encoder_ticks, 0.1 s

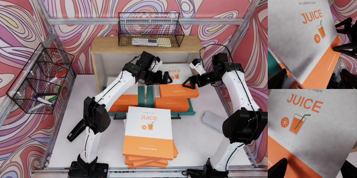R joints -1 108 111 -70 -34 -27, 430 -224 247, 35 55 -76, 58 -76 -28, 92. L joints -34 119 124 -49 27 -27, 410 -68 271, 28 -74 -62, -42 -67 61, 93. Camera -140 57 870, 63 4 -78, 6 -100 0
2032,3273,3307,1251,1656,1742,92,1656,3404,3458,1490,2360,1739,93

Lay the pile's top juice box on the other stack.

2062,3295,3232,1336,1582,1715,92,1654,3439,3417,1597,2424,1807,92
